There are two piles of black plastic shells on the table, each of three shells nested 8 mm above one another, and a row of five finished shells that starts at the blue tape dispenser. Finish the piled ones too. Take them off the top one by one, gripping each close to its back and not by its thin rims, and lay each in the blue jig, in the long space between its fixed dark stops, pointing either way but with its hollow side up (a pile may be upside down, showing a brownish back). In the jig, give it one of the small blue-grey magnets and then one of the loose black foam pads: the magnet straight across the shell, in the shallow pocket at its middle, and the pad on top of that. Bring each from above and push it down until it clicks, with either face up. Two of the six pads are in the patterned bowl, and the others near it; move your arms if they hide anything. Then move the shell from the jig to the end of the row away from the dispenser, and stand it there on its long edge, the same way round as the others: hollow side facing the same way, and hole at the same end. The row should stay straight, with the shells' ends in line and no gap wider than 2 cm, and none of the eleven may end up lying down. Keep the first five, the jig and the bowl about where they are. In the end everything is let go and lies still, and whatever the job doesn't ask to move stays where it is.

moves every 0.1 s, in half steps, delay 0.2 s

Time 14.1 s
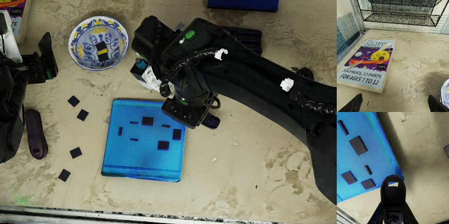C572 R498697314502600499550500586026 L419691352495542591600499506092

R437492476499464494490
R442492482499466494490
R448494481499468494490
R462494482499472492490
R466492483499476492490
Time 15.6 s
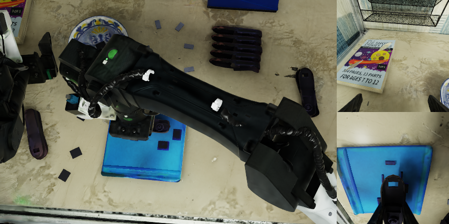C572 R476697309504600499515501599026 L419691352495542591600499506092

R500510498
R500508498
R500508496
R500508496
R500504496
hold
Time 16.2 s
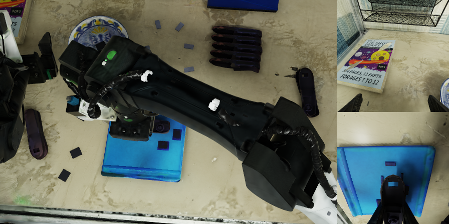C572 R476698309505600499514501599026 L419691352495542591600499506092

hold
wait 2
R500510500
R500518500
R498522500
R496520500
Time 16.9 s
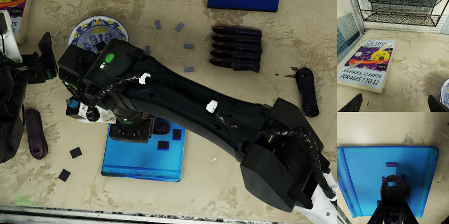C572 R476700308506600499513500599027 L419691352495542591600499506092

R492514503502500502490
R494514503
R494512503
R496512500
R498510500
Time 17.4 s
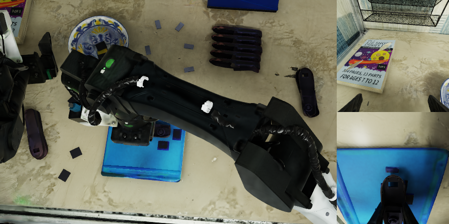C572 R476704308507600499513500599027 L419691352495542591600499506092

R498506502
R498502502
R496498502
R498496500
R498496500
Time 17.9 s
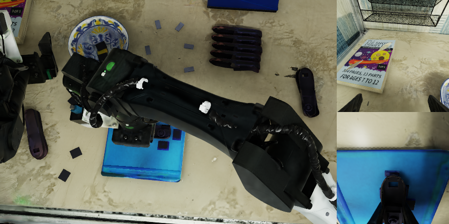C572 R476706308507600499513500599027 L419691352495542591600499506092

R498496500
hold
R498496500
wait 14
R498498502500502500514
hold
hold
R506504497500500496490
R506506497498500496490
R506506497498500496494
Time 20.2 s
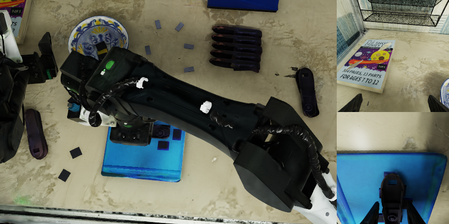C572 R475704309505600500513499599037 L419691352495542591600499506092

R504506498
R502506500
R502506500
R503506506
R505506510500502500500
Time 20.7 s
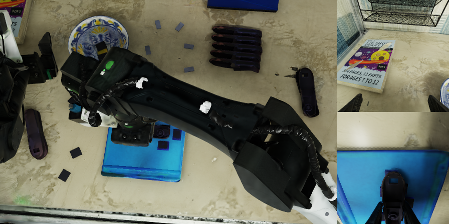C572 R476705308507600499513500599030 L419691352495542591600499506092

R503504510
R503504510
R503504506
R501502506
R501502506
R501502506
R501502506
R501502506
R500502504
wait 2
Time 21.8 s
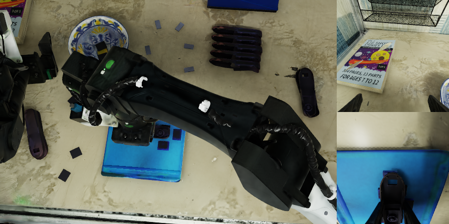C572 R476705309507600499514500599030 L419691352495542591600499506092

R500502502500500502514
R500502502500500502514
R502502500500500500508
R504500498
R502498496
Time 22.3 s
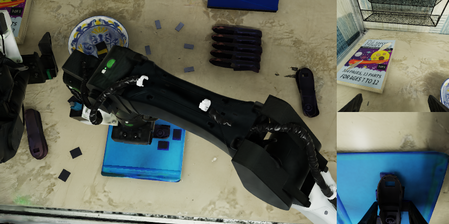C572 R476706309506600500514500599043 L419691352495542591600499506092

R502498496
R498472498502498502500 L500486500
R496446500502500504500 L500474500
R496432500 L516470498492502501460
R494422501503500506500 L534468501486506501460
R518442498497504506495 L560480496470508505460
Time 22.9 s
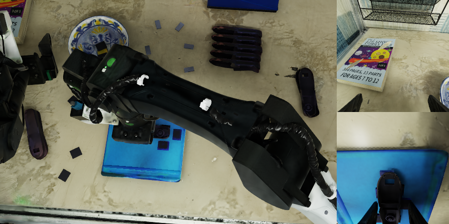C572 R476704310506600500514500599043 L419691352495543590600499506083

R542462496491510507495 L575498486456510506475
R566466493483518514500 L578512476446508507485
R573452503481524526500 L569520469443506510500
R545446507487522529500 L541526466453502509500
R537444506487522533500 L539532464451502509500
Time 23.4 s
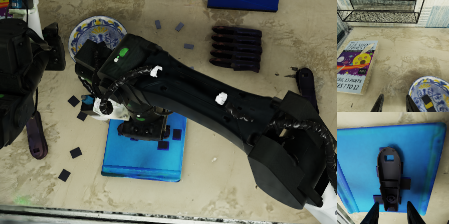C572 R484700309507599493520505598039 L435683354503556583600501495029

R538452500484522536500 L546540463445502512500
R531464489485516530500 L539534470455502511500
R536454496485518532500 L549526469455504509500
R538446502486520536500 L546526463451504511500
R530450497487516531500 L535522472459502510500
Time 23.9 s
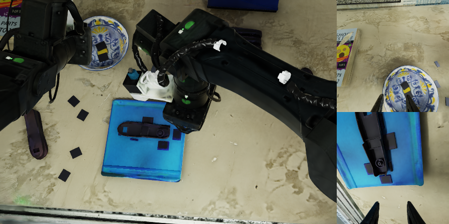C572 R498696310494598482535519592039 L447684351506574567599503488029

R538446498485518532500 L547522467455504511500
R542446498483520534500 L550524459449506511500
R529454491487514529500 L539522468457504510500
R537450492485518532500 L548522461455506511500
R545446491483520532500 L551524453447508511500
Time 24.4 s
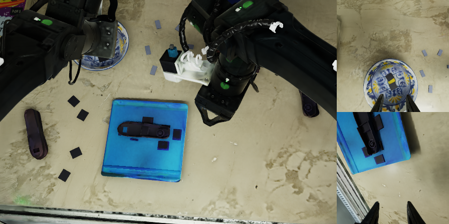C572 R510691312478594475546533583039 L459685350505587548598504482029

R557444486478524536500 L568522457441510512500
R561442490478526536500 L573524450439512510500
R537448484483516530500 L540526444449508511500
R518452480485510528500 L522538441453504511500
R508456479487508526500 L511542447459502512500
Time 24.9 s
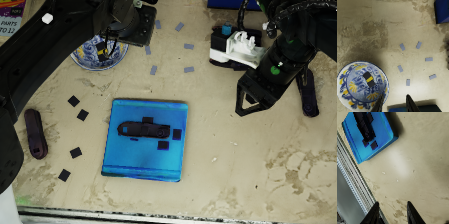C572 R525686314458586471555550567039 L476686349505597524596502472029

R510460481488510523500 L516544460465502510500
R513462485490510521500 L518544464469504509500
R509462485492508519500 L514536464473502507500
R503462486494506519500 L511526469477502506500
R497464486497504514500 L503518474481500506500
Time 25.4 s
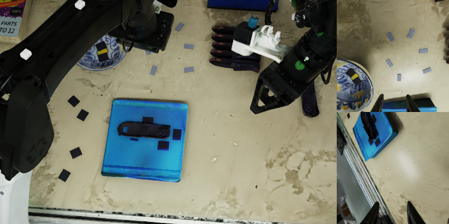C572 R528684313450580467555558560039 L479692346502599510595501470029

R492468485499502512500 L498520476484500506500
R490468485499500510500 L496524476486500505500
R491470487499500510500 L494528477486500505500
R491470489499500510500 L494534477486500505500
R491474491501500510500 L492536477487500507500
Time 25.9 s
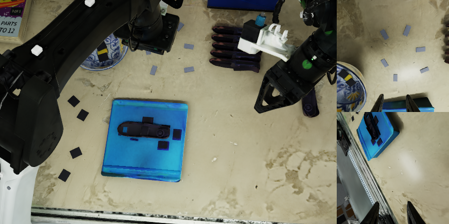C572 R529683312447578467554561558039 L481693346502600506595500469029

R493480495501500506500 L491534475487500507500
R496490498 L492530477489500507500
L492526477488500505500
L492524477488500505500
R500502504 L494520479488500505500
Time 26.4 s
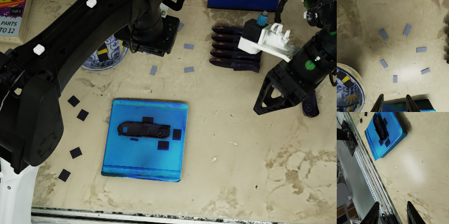C572 R528679311444576466551564557039 L481695345502600506595500469029

R500502504 L494518479488500505500
R500502504 L494516479488500505500
R500502504 L492514481490498505500
R500502504 L495510486492498505500
L495506492
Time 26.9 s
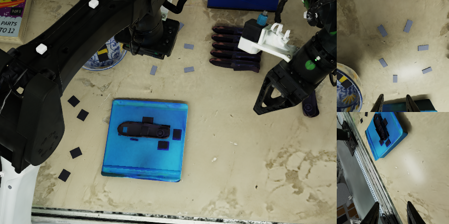C572 R528679311444576467551564557039 L481697344501600503595500469029

hold
L500496502
L502494504
L502494504
L502494504
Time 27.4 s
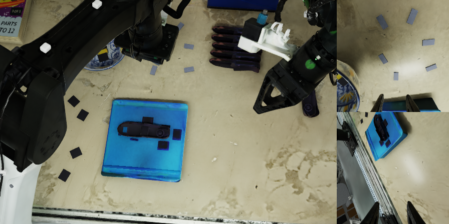C572 R528679311444576467551564558039 L480698342499600500595501470029

L502494504
L503494506
L503494506
L502496504
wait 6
L500522500
L502540498
L502544498
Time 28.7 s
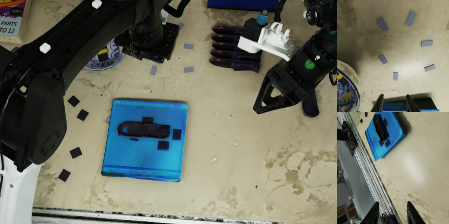C572 R528679311444576467551564558039 L480698343499600500595501470029

L502544498
L502542502
L502544500
L500544498
L500536500
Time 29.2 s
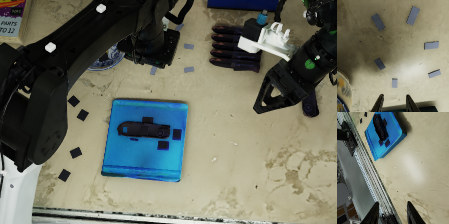C572 R528679311444576467551563558039 L481704342500600501595501470029

L500534498
L500532498
L498530496
L498532496
L498532496
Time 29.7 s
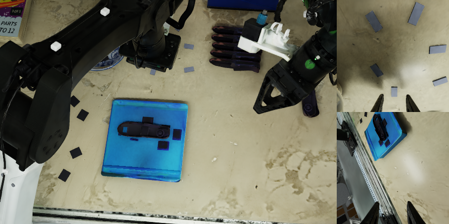C572 R528679311444576467551563558039 L481708343500600502595500470029

L495526494
L495522494
L495518494
L497516494
L495516494
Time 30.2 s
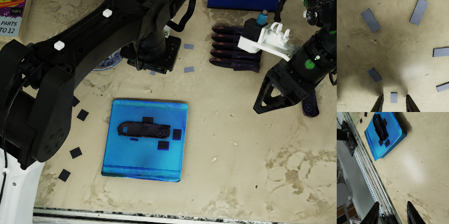C572 R528679311444576467551563558039 L481710343500600502595500470029

L495516494
L495514494
L498510496
L498504498
hold
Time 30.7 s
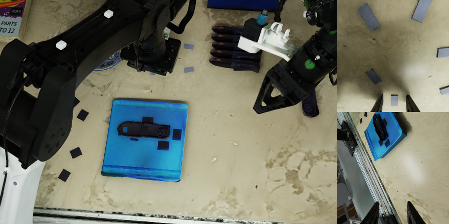C572 R528679311444576467551563558039 L481711342500600501595501470029

hold
L498504498500502500471
L498504498500502500471
L498504498500502500490
L498504498498502500492
L498504498498502500492
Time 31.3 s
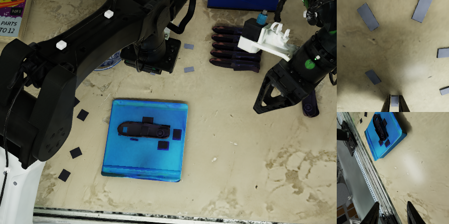C572 R528679311444576467551563558039 L481711342500600501595500470009

L498502498500502500492
L500466502502500500492
L503430506504500498492
L500400504
L503374506506502495492
L496398478506498495492
L489426451502496496492
L484450423500492496492
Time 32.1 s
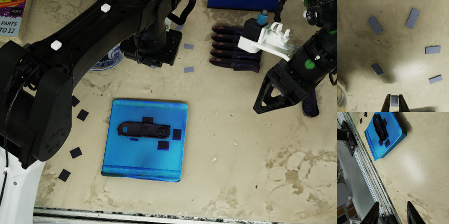C572 R528679311444576467551563558039 L482704343500600501595500470009

L489464413499488494492
L494470426503488492492
L499466432507486489492
L501464436509484487492
L502466439509484487492
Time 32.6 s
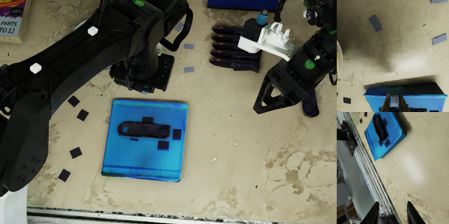C572 R528679311444576467551563558039 L478701327498600496596501474009

L504464445509486487492
L506464457509486487492
L504466463509488487492
L503468470507490489492
L504470476507492489492
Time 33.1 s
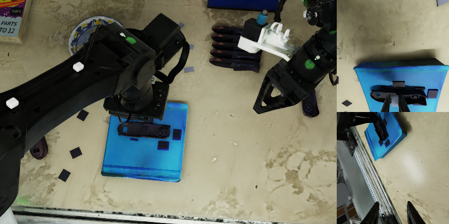C572 R528679311444576467551563558039 L476699313501600496598499480009

L506472481507492491492
L505472489507494491492
L506478497507496491492
L506486503507498491492
L506492503505498493492
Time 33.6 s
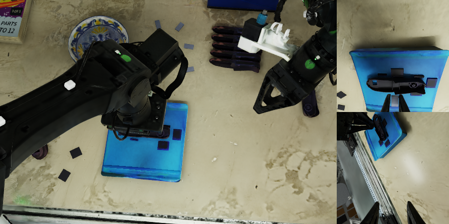C572 R528679311444576467551563558039 L476699308503600497599497484009

L507494505505498493492
L507490505505500493492
L504490504505500493492
L504486504506500495492
L504486504504500496492
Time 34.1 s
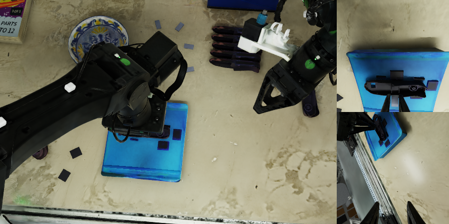C572 R528679311444576467551563558039 L476700308504600498599496485009

L504482504506500495492
L504482504504500496492
L504484504504500496492
L504484504
L504486504
L502490504
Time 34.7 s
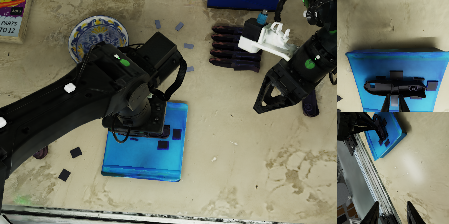C572 R528679311444576467551563558039 L476700308505600499599495485009

L502494502
hold
hold
hold
hold
hold
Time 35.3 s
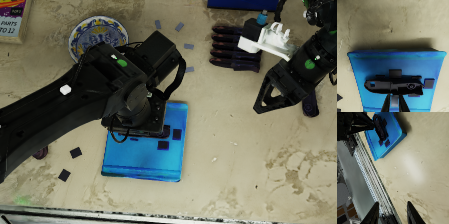C572 R528679311444576467551563558039 L477699308506600499599494485009

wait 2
L498506500
L498512500
L496514500
L496518500
L494522499500498500492
L494522497
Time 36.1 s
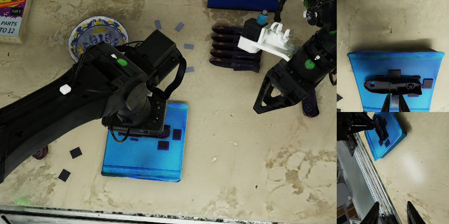C572 R528679311444576467551563558039 L477698308506600500599494485009

L491520495
L494514497
L494514497
L494514497
L492514497
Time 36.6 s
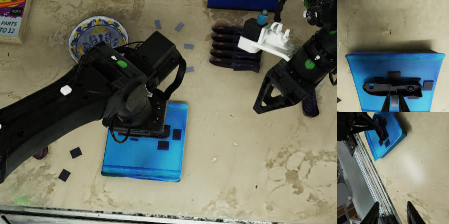C572 R528679311444576467551563558039 L477699308507600500599493485009

L494512497
L496508498
hold
hold
hold
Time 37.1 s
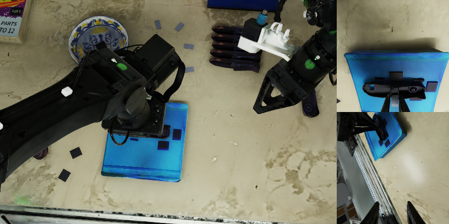C572 R528679311444576467551563558039 L477701308506600500599494485009

hold
hold
L498502502
L497500506
L497500506
L497500506
L498500504
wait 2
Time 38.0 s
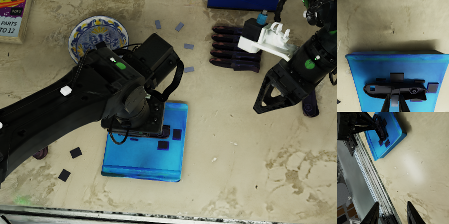C572 R528679311444576467551563558039 L476701308506600500599494486009

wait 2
L504504502
L506510501
L506514501
L508516501
L508512501
L508508499
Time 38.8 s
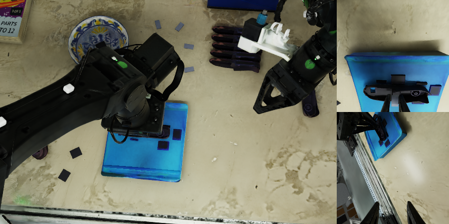C572 R528679311444576467551563558039 L476702308505600499599494486009

L506506497502502500519
L504506496500502500519
L502506498500502500515
L502506498
L502506498
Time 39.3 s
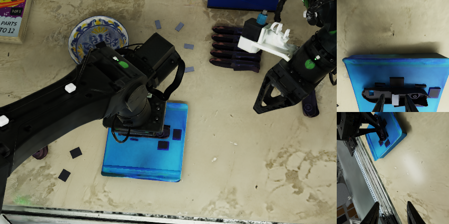C572 R528679311444576467551563558039 L477703309506600500599494486026

L502506496
L502480500502500498500
L502454502504500498500
L502458498
L502462498
